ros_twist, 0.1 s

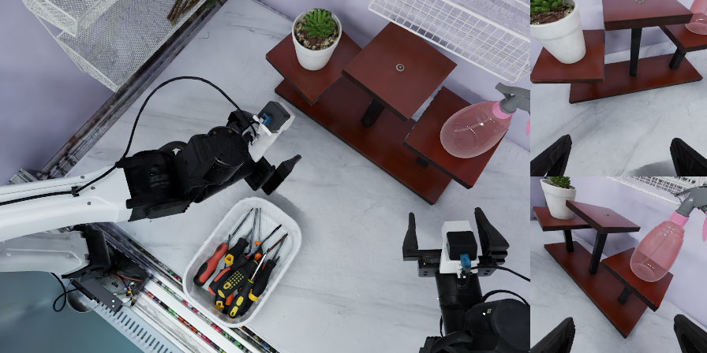R 408 -190 205, 84 51 -16, 53 -77 36, 91. L 366 115 207, 84 -23 -49, -28 -96 -5, 91. Camera 148 -5 759, 26 17 -95, 57 -82 0

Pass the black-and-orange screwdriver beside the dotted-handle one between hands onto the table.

right_twist: {linear: {x: -0.197, y: 0.059, z: -0.049}, angular: {x: -1.01, y: -0.41, z: 0.05}}
right_gripper: {position: 0.092}
left_twist: {linear: {x: -0.243, y: -0.150, z: 0.001}, angular: {x: 0.09, y: 0.74, z: -0.04}}
left_gripper: {position: 0.092}
